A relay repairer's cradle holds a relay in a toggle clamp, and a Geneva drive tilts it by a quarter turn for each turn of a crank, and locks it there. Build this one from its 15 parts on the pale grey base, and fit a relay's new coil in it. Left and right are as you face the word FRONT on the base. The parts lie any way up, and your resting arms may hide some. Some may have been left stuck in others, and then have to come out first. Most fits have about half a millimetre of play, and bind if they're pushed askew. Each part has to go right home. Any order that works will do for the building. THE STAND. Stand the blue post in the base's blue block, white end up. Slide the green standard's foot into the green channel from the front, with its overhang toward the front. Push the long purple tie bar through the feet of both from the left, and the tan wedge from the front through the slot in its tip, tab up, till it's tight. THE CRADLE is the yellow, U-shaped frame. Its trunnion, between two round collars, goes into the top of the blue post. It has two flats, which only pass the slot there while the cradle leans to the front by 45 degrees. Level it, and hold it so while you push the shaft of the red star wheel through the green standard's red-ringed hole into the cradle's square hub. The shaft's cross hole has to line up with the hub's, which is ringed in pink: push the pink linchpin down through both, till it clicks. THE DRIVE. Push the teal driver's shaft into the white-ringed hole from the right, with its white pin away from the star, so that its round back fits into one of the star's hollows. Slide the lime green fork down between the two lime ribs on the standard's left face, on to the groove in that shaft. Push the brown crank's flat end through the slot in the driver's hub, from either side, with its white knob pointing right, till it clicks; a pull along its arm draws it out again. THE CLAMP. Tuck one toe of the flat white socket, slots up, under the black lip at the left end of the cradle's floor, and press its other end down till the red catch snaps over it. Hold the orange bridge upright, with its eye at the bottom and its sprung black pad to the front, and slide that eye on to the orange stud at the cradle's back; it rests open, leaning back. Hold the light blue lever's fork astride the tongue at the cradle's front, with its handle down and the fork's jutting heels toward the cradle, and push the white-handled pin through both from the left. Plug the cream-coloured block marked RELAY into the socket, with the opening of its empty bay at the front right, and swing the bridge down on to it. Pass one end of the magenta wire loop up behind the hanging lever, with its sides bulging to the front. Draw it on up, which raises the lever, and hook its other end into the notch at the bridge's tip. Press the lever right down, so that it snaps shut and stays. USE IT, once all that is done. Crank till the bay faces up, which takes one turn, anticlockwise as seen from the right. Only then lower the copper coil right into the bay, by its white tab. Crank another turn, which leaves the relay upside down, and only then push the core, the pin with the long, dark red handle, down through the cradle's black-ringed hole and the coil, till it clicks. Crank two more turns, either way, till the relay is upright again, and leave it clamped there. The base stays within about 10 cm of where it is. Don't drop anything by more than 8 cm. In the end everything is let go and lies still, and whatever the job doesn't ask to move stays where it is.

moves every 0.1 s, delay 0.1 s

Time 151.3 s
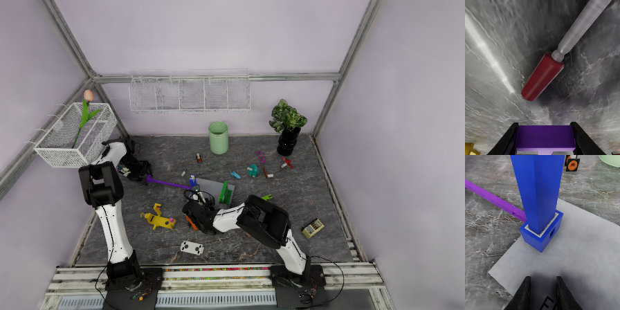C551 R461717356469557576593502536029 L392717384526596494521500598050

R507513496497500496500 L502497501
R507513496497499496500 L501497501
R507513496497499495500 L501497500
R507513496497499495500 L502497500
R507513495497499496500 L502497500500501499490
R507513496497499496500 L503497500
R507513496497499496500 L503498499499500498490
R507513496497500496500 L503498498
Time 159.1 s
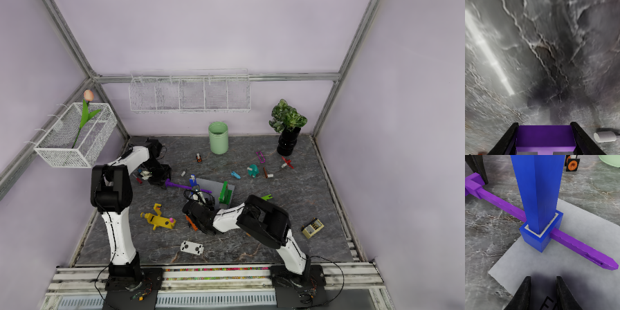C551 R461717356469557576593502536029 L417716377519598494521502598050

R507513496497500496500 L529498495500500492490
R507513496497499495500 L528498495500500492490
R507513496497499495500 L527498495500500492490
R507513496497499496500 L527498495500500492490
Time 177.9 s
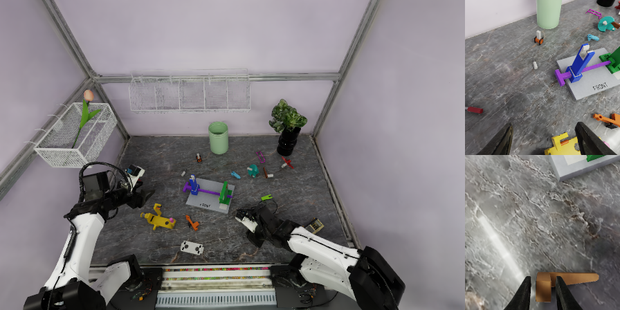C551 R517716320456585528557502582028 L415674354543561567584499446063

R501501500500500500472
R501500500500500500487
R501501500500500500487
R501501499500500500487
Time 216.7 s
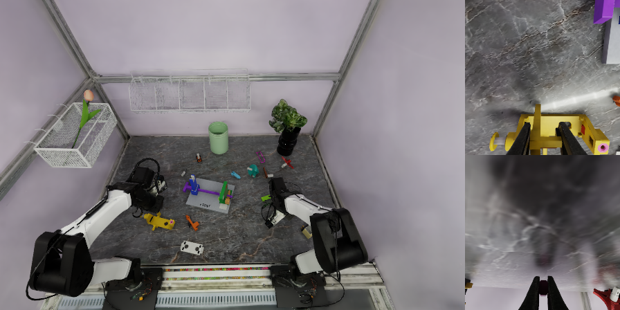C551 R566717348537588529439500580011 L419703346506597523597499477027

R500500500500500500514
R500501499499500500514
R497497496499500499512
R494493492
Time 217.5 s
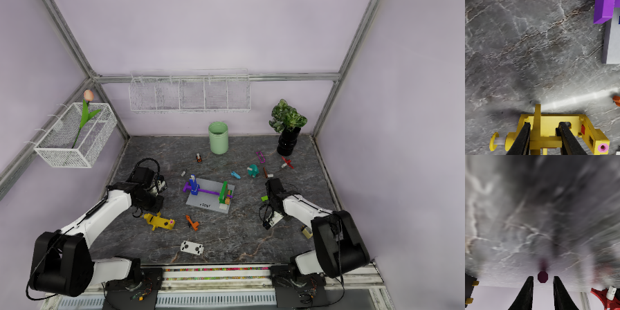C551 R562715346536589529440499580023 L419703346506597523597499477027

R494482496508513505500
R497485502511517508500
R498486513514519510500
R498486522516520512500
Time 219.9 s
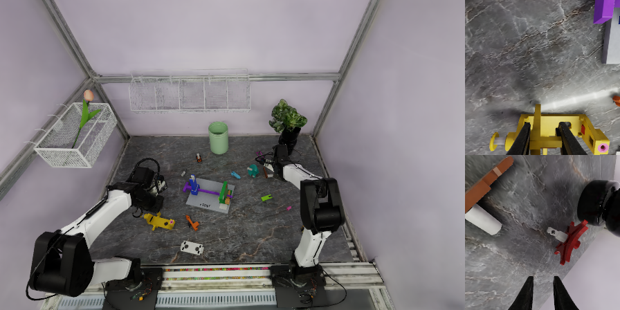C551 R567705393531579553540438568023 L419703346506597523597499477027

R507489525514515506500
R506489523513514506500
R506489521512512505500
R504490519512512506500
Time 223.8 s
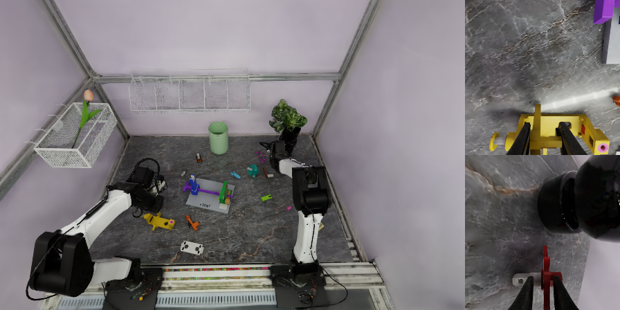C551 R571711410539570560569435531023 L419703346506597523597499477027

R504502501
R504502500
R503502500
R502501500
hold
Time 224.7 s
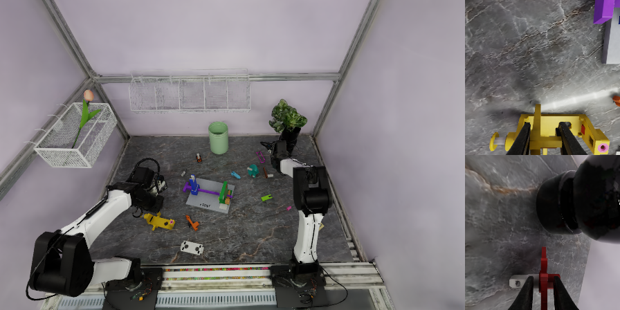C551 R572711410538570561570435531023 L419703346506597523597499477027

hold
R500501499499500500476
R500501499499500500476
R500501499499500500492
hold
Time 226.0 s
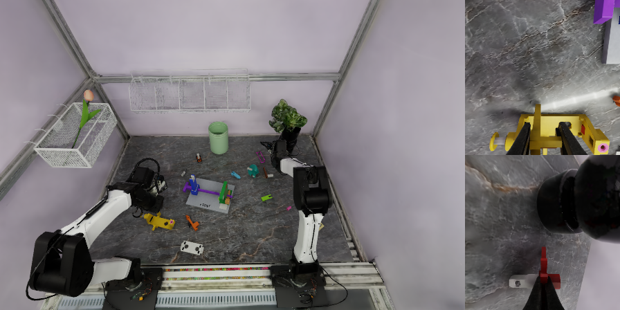C551 R572710410538571559569436533006 L419703346506597523597499477027

R500471501
R499472502504500500496
R499474502505500500496
R499475503505500500496
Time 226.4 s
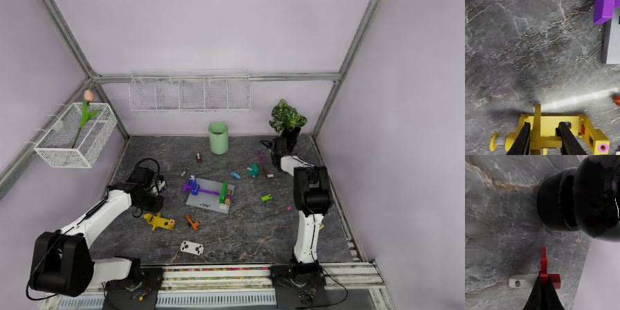C551 R572709409538573556569437535006 L419703346506597523597499477027

R500475504506500501496
R499474505506500501496
R499476505506500500496
R500484504505500500496
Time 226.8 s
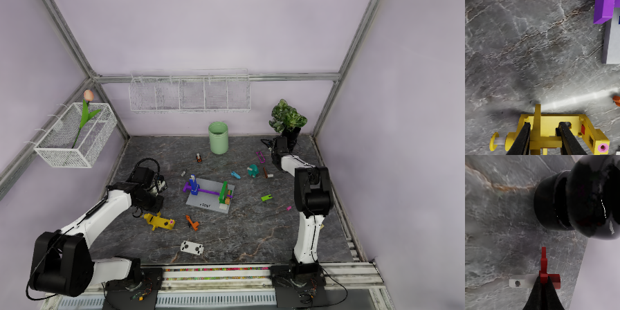C551 R572706409538572558570437534006 L419703346506597523597499477027

R500495501
R500503500
R500504500
R500504500
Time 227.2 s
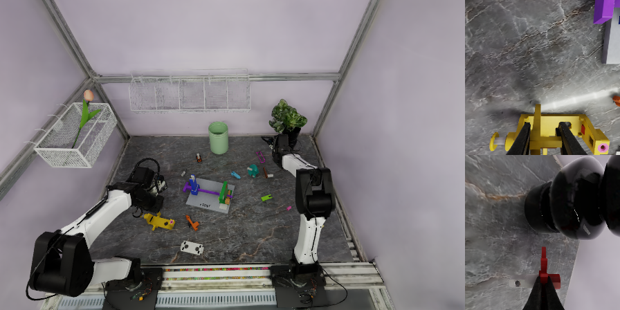C551 R572702410537570560570436532006 L419703346506597523597499477027

R500505500
R500505499
R500506498
R500506498
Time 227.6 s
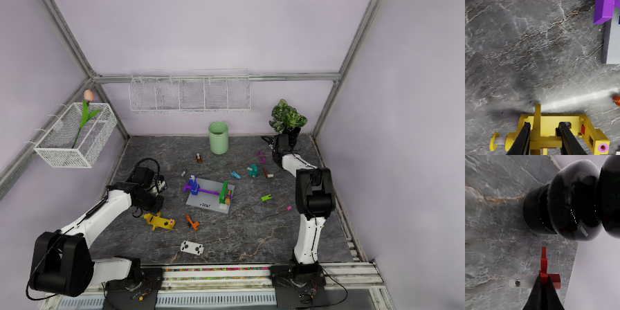C551 R572702410537570561570435531006 L419703346506597523597499477027

R500505498
R500503499
R501503499
R501503500
R501502500
R502499490498504499495
R504495481498509499496
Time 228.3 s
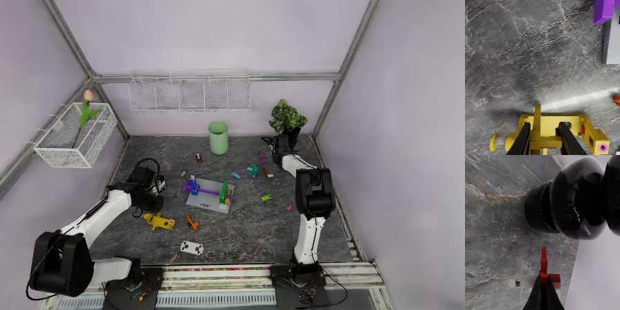C551 R572702410538570561570435531006 L419703346506597523597499477027

R510500467498516499495
R513501457499521499496
R513501453501524500496
R512500457502524500496
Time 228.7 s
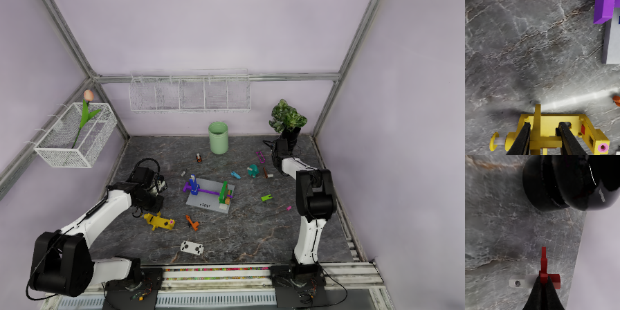C551 R575706401546571552573435524006 L419703346506597523597499477027

R510498468503519500495
R509497472503517499495
R508496474503515499495
R507495475502514499495
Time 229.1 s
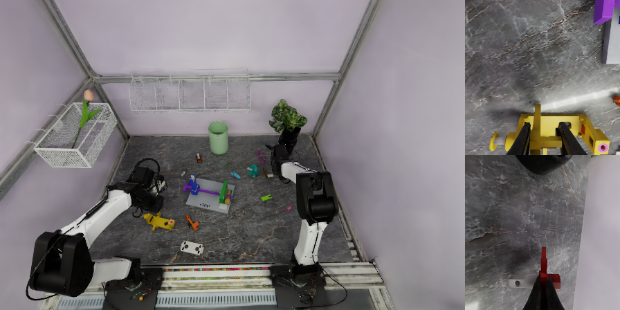C551 R578709391555571544576435510006 L419703346506597523597499477027

R506494478502512499495
R505494481501510499496
R504494483501509499495
R503494485501508499495
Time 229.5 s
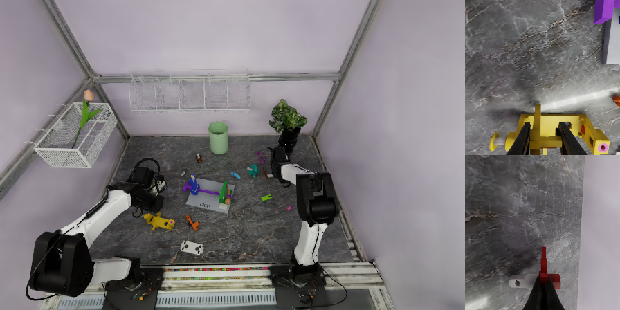C551 R580710386559571539576435502006 L419703346506597523597499477027

R503494485501508499495
R503494485501508500495
R503494485501507500495
R502493487501506499495
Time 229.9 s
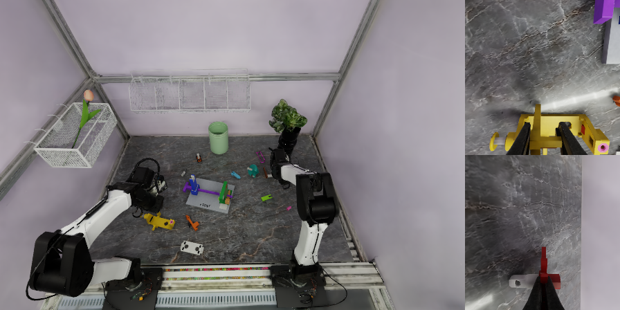C551 R580711384561571535576436496006 L419703346506597523597499477027

R501493489500504499495
R501493491500503499496
R500493492
R500493493
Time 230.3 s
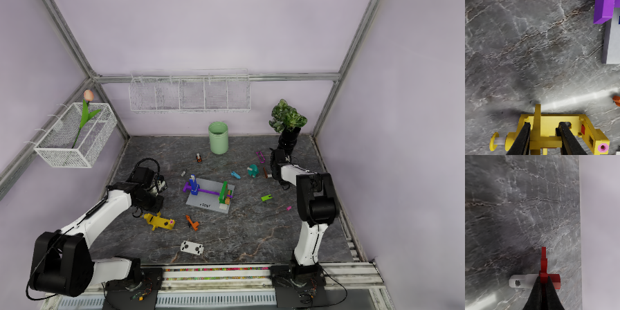C551 R581711382562570534576436493006 L419703346506597523597499477027

R500493493
R500493494
R500495496
R500498498
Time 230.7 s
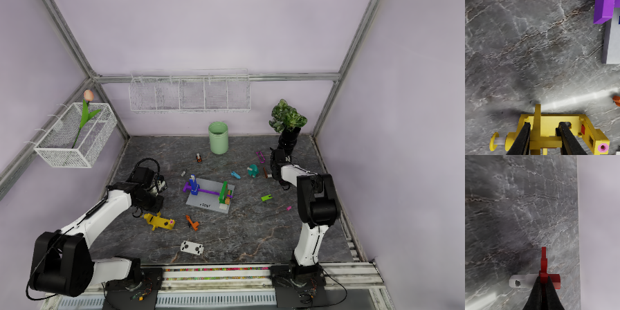C551 R580709381563570534576436492006 L419703346506597523597499477027

hold
hold
hold
hold
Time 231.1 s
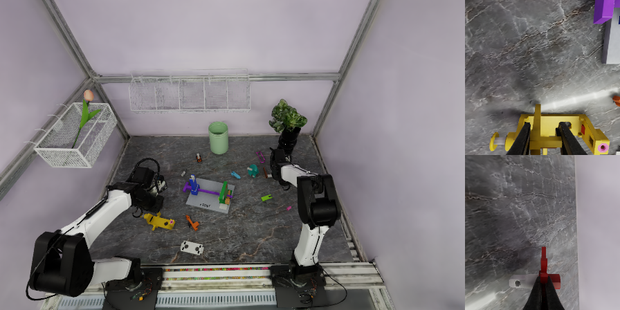C551 R581709380563570533576435492006 L419703346506597523597499477027

R500504501
R500506502
R500507503
R499508504
R499508504
R499508503
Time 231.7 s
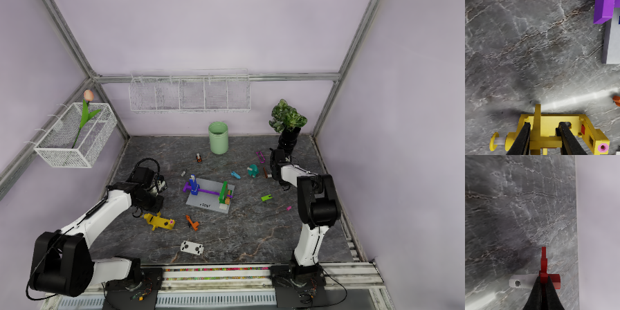C551 R581709380563570533576435492006 L419703346506597523597499477027

R500508503
R500508503
R500507503
R500507503
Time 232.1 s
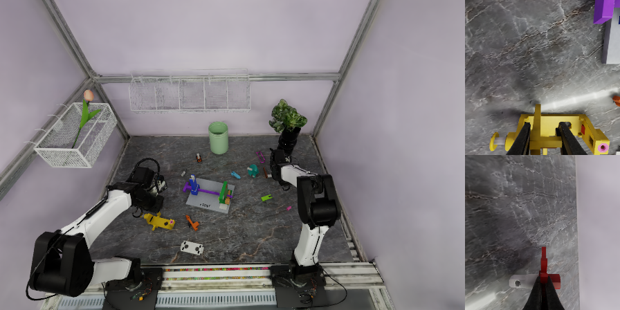C551 R581709380563570533576435492006 L419703346506597523597499477027

R500507503
R500506502
R500503501
hold
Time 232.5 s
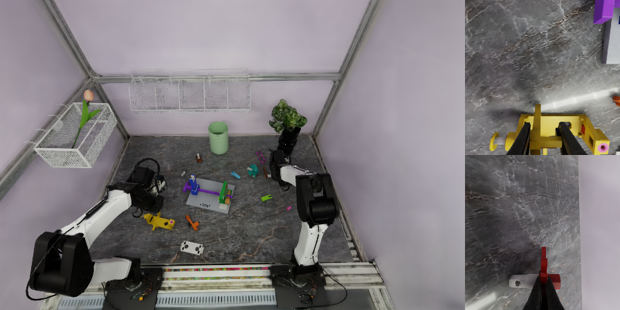C551 R581711381564570533576435492006 L419703346506597523597499477027

hold
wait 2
R500500500500499500518
R500500500500499500518
R500500500500499500514
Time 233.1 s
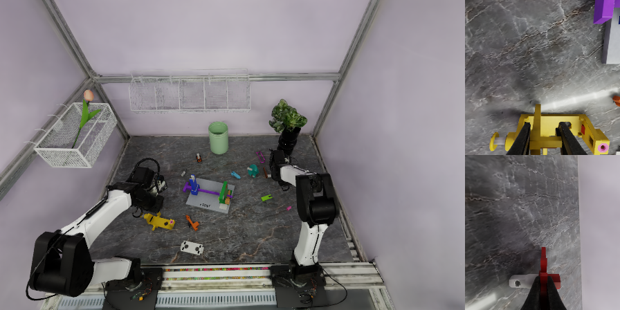C551 R580711381563570534576435492015 L419703346506597523597499477027

hold
hold
hold
R497496496499500500500
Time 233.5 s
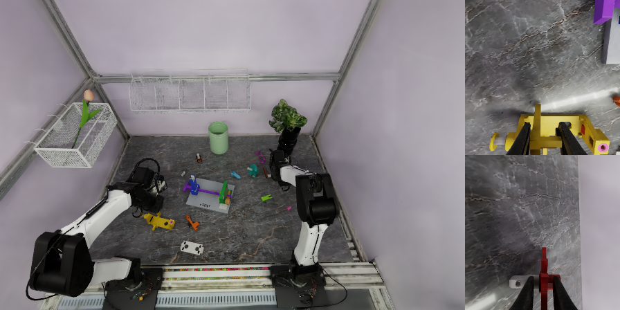C551 R581711381563570534576435492022 L419703346506597523597499477027

R494492494499501500500
R489486491
R484479490
R483473491501500501500
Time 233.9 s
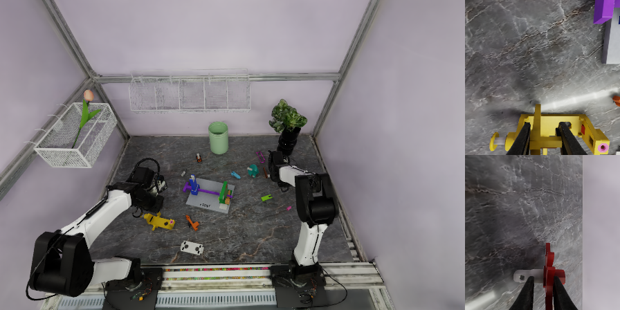C551 R579711379563571532576435495022 L419703346506597523597499477027

R483469494502498502500
R489472496499492505500
R492477497496486508500
R496481499493480510500
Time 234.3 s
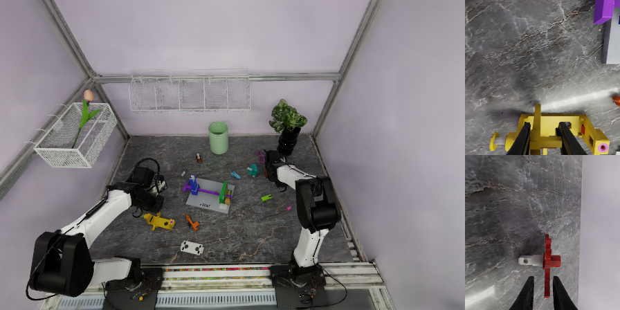C551 R574706378560572534577436500022 L419703346506597523597499477027

R499485497490476511500
R502488500490474511500
R501488503491472511500
R500489503491471511500
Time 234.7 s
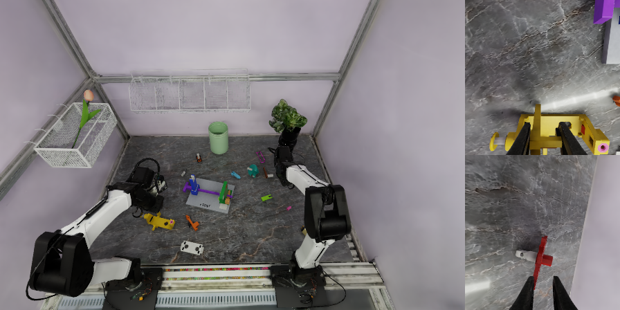C551 R576701377546580539581444520022 L419703346506597523597499477027

R499489502491470512500
R500488502492470512500
R500486504493470512500
R500487504493470512500
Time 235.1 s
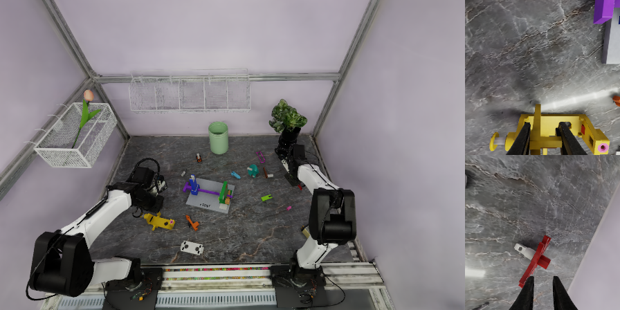C551 R580701377528588538578456544022 L419703346506597523597499477027

R500489503492470512500
R500495502491470512500
R501501499489470513500
R500504496488470513500
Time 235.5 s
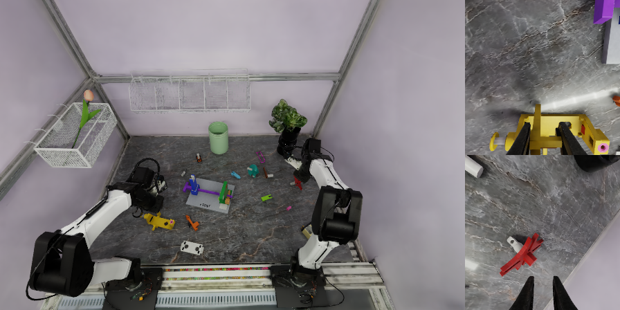C551 R584698380511592538568465564022 L419703346506597523597499477027

R499503495489470514500
R497502494489470514500
R496502493489471514500
R494503491488471515500
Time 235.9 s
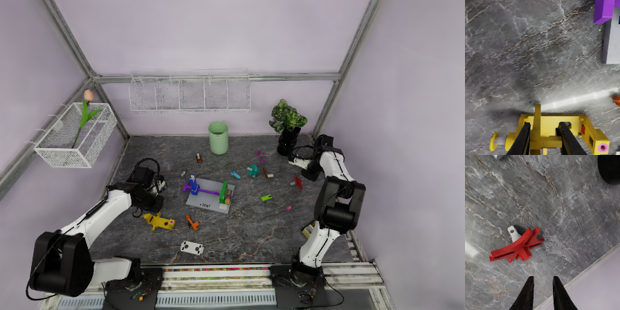C551 R589699381495596529552478583022 L419703346506597523597499477027

R493504489488472515500
R492505487488473515500
R491505486488474515500
R489502485490480514500
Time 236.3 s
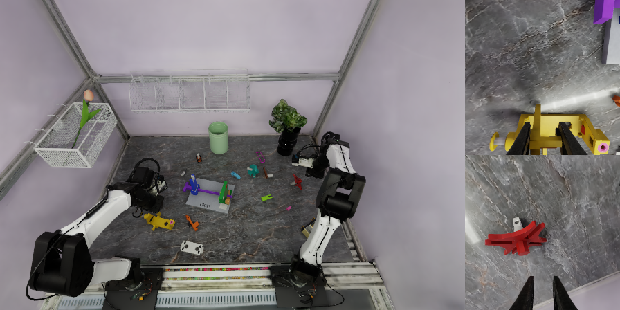C551 R592702383482597517531489595022 L419703346506597523597499477027

R488502486491484512500
R488502487492487511500
R489502490493488510500
R490501491494492509500
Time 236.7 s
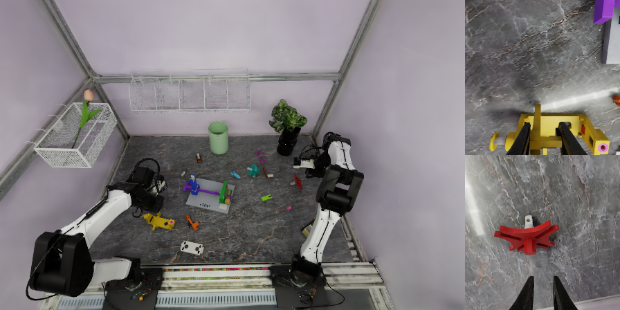C551 R591704383475596508515496599022 L419703346506597523597499477027

R490499489495496509500
R491496490496498508500
R491495491497500507500
R492495493497500507500
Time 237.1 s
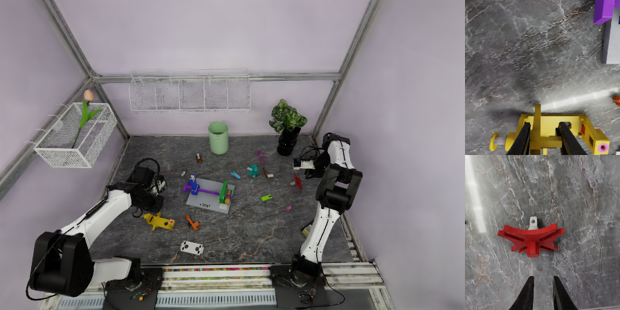C551 R591705382473596504510498600022 L419703346506597523597499477027

R492496493497501507500
R493496494497501506500
R495499494497501504500
R496500496498500503500
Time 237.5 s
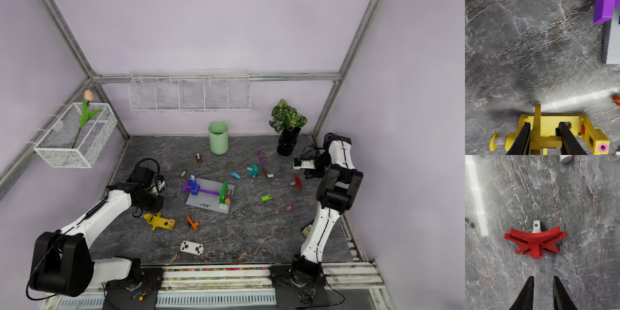C551 R590704381469595503510500599022 L419703346506597523597499477027

R498501498
hold
hold
hold
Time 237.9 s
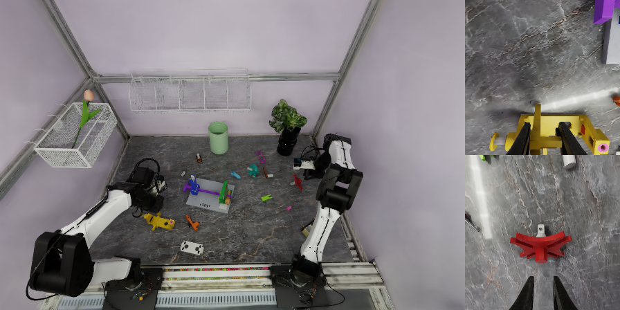C551 R589704380466594502510502599022 L419703346506597523597499477027

hold
R498500500500498499500
R495501499500496499500
R493501499500495499500
R495501498500496499500
R496501498
R496501498
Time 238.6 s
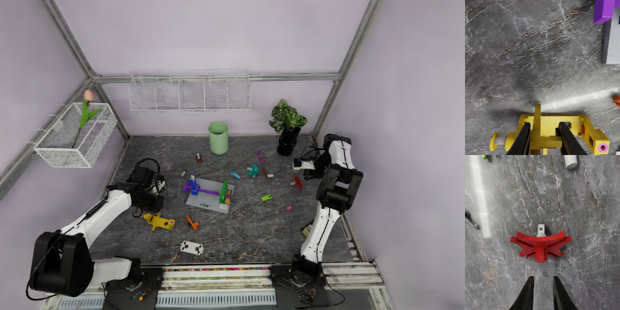C551 R589704380466594502508501600022 L419703346506597523597499477027

R496501498
R496501498
R496501498
R497500499
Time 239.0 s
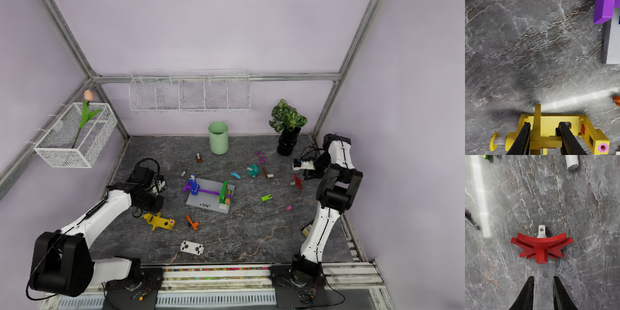C551 R588704380466594501507502600022 L419703346506597523597499477027

R499499499
R501498500
R502498500
R502497501
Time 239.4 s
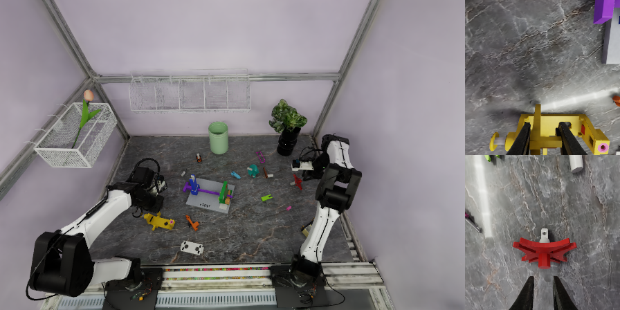C551 R587705379466594500506503600022 L419703346506597523597499477027

R502497501
R501497501
R501497501
R501497502
R501497501
R498504503
R496510504502501500500
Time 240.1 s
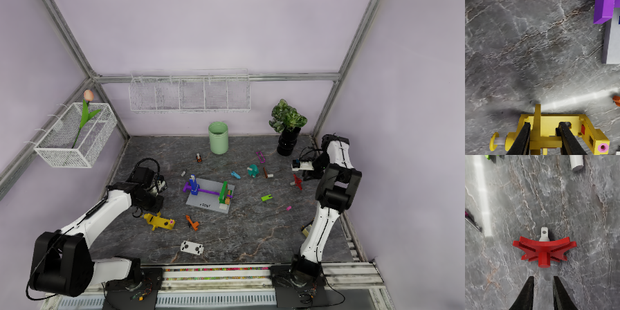C551 R588705379467594500506502600022 L419703346506597523597499477027

R494515504
R494514504
R495511506
R496510505
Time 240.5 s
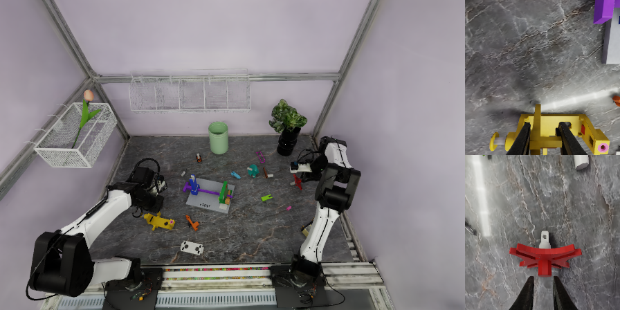C551 R586709379467594500505502600022 L419703346506597523597499477027

R496510503
R495509502
R496508502
R496508502
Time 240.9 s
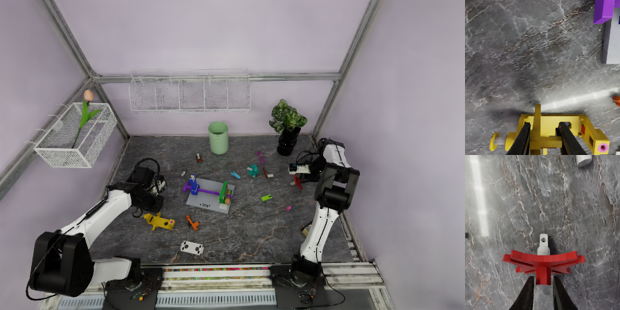C551 R586711380468595501505501600022 L419703346506597523597499477027

R496506502
R497503502
R497501503
R497500502
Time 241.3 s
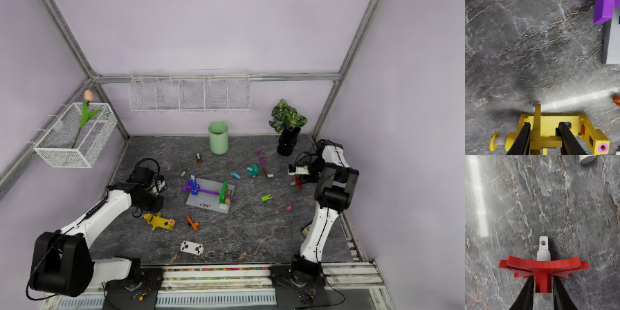C551 R585713380468595501505501600022 L419703346506597523597499477027

R497500501
R497500501
R497500501
R497500501
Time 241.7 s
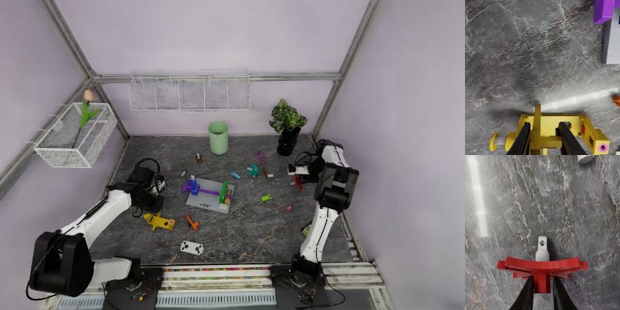C551 R585713380468595501506501600022 L419703346506597523597499477027

R498500500
hold
hold
hold
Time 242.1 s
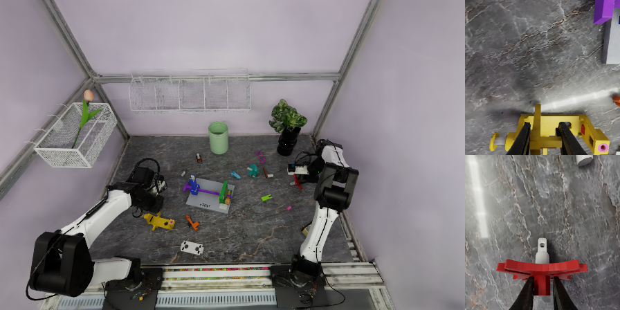C551 R585713380467595501507501600022 L419703346506597523597499477027

hold
R500500500500500500478
R500500500500500500478
R500500500500500500487
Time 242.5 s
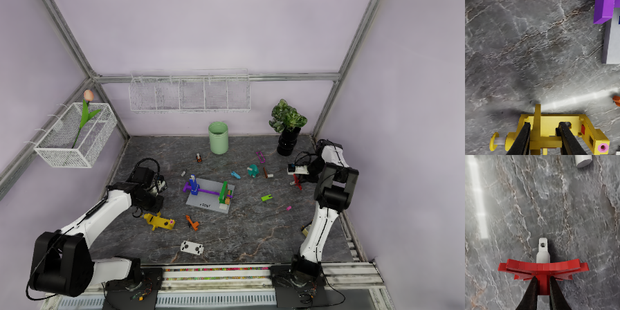C551 R584713380467594501507501600014 L419703346506597523597499477027

R500500500500500500487
R500500500500500500487
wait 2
R500490499499500500490
R501479497
R501473498
R502469499500500499490
R501477498
